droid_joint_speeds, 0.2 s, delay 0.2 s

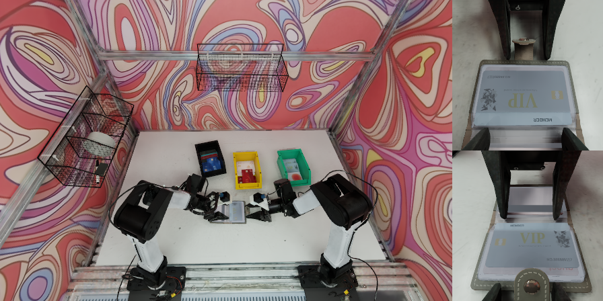R joints 24 110 33 27 -58 -43, 244 -40 14, -2 92 -39, 100 1 -3, 43. L joints -24 102 39 0 49 55, 247 58 18, -2 -81 -59, -100 1 2, 57. Camera -130 61 878, 64 -1 -77, -1 -100 0

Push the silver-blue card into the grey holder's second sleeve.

[0.00, 0.00, 0.00, 0.01, 0.00, 0.00, 0.52, -0.08, 0.05, 0.04, 0.08, -0.03, -0.09, 0.39]
